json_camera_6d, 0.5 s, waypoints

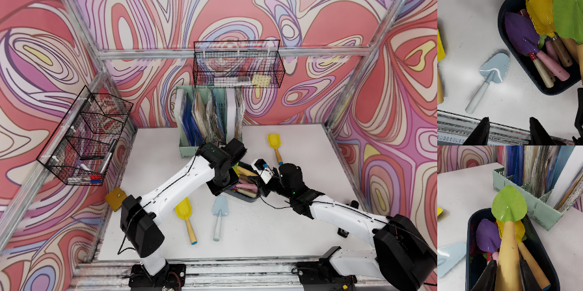R 139 121 822, -65 -21 73, 65 -66 38, 24. L 20 155 751, 12 51 85, 87 -47 16, 41. Camera 872, -2 -63 -78
{"right": {"position": [0.139, 0.121, 0.822], "rotation": [-0.407, -0.721, -0.561, 0.645, -0.662, 0.382], "gripper": 0.024}, "left": {"position": [0.020, 0.155, 0.751], "rotation": [-0.482, -0.723, 0.495, 0.868, -0.469, 0.160], "gripper": 0.041}}

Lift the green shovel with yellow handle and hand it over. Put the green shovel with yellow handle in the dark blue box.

{"right": {"position": [0.161, 0.110, 0.852], "rotation": [-0.487, -0.707, -0.514, 0.533, -0.706, 0.467], "gripper": 0.010}, "left": {"position": [0.000, 0.200, 0.735], "rotation": [-0.162, -0.866, 0.473, 0.979, -0.202, -0.034], "gripper": 0.043}}
